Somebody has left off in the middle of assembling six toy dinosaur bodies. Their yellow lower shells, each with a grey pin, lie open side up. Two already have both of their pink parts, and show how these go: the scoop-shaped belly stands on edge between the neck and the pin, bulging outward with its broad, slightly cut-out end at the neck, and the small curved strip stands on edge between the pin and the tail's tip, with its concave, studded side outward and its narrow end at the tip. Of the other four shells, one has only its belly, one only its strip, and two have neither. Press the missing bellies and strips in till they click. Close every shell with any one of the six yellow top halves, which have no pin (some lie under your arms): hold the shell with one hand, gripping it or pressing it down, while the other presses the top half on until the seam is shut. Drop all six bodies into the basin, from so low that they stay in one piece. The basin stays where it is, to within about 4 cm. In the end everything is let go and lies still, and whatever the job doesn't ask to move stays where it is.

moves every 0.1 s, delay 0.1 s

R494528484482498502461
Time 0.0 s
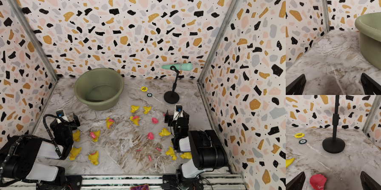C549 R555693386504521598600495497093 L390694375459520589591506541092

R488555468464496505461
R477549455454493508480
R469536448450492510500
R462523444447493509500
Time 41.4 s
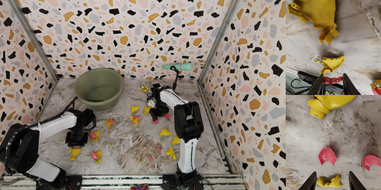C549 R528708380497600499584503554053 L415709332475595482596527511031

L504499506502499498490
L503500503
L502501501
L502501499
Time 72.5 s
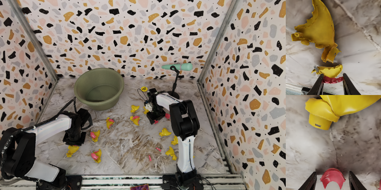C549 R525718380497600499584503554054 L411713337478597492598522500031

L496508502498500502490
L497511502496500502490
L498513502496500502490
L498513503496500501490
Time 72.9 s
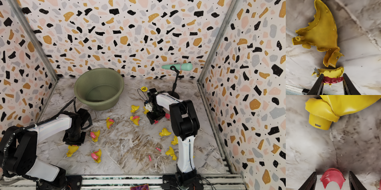C549 R525718380497600499584503554054 L409715337477597491597523500031

L498512502497500501490
L497513499496499501490
L497511497496500501490
L498510496496499501490
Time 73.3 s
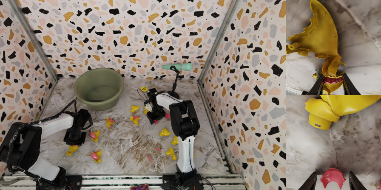C549 R525718380497600499584503554054 L409717338476597489597524500031

L498510496496500501490
L499510496497500501490
L499510495497500501490
L499510496497499501490
L499510496497499501490
L499510496497499501490
L499510496497500501490
L499510496497500501490
L499510496497500501490
L499510496497499501490
L499510496497499501490
L499510496497499501490
L499510496497500501490
L499511496497500501490
L499512497
L498513496497500501490
L498514495497499501490
L498514495497499501490
L498514495497499501490
L498514495497499501490
L498514495497499501490
L498514495497499501490
L498514495497499501490
L498514495497500501490
L498514495497499501490
L498514495496499501490
L498514495496499501490
L498514495497499501490
L498514495497499501490
L498514495497499501490
L498510494497500501490
L498506492497500501490
L499500495499500500490
L501493497501501499490
L503490500503501499490
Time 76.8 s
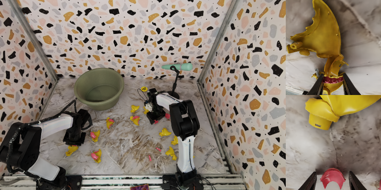C549 R525718380497600499584503554054 L408717338476596490597525499031

L503488502503501498490
L503492500
L503496499
L503497499
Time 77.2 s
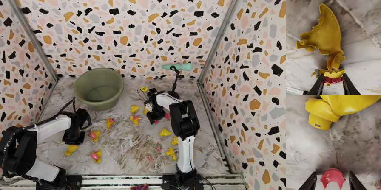C549 R525718380497600499584503554054 L408715338477597494597523500031

L503497500
L503497500
L503497500
L503497501
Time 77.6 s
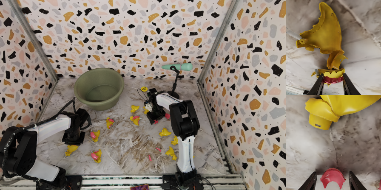C549 R525718380497600499584503554054 L408715338476597493597524500031

L503498501
L503499501
L502500500
hold
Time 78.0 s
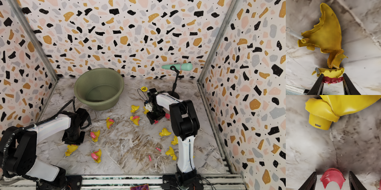C549 R525718380497600499584503554054 L408714338477597493597524500031

hold
hold
hold
hold
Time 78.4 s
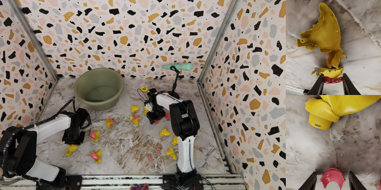C549 R525718380497600499584503554054 L409714338477597492597523500031

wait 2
L499497497498501500490
L499494494497502500490
L500489498498504497490
L501485503500507494490
L483485511505502489490
L463488515508497485490
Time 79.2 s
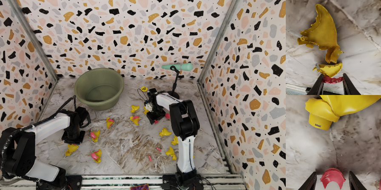C549 R525718380497600499584503554054 L409711339481598493598519495031

L446505509508490486490
L444521505508490487490
L464532498505495491490
L482534497502500494490
